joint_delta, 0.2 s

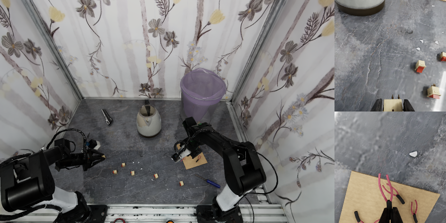R joints 20 95 61 -52 -8 -106, 271 -174 68, 1 16 -99, 80 59 11, 5. L joints 27 86 36 -38 56 81, 247 274 74, 36 -73 -57, -86 -50 10, 21. Camera -114 -52 864, 65 -2 -76, 0 -100 2

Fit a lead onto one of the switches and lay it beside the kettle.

R615352403655593662495 L421519593342557245479
